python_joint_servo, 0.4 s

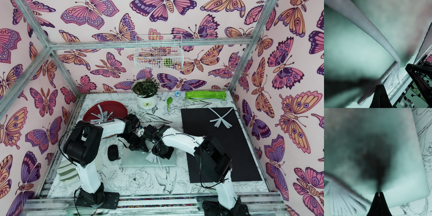R joints 54 119 88 -60 1 76, 230 5 32, 0 -2 -100, -37 -93 2, 0. L joints -19 108 61 -44 42 -12, 256 101 30, -23 -64 -74, -1 -76 66, 0. Camera -102 -29 881, 62 6 -78, 8 -100 -2
right.servo_j([0.937, 2.074, 1.533, -1.046, 0.025, 1.318])
right.gripper.move(0.000)
left.servo_j([-0.323, 1.887, 1.056, -0.771, 0.730, -0.210])
left.gripper.move(0.000)

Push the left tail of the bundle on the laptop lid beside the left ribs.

right.servo_j([0.924, 2.018, 1.584, -1.136, 0.013, 1.287])
left.servo_j([-0.327, 1.910, 1.053, -0.763, 0.674, -0.218])
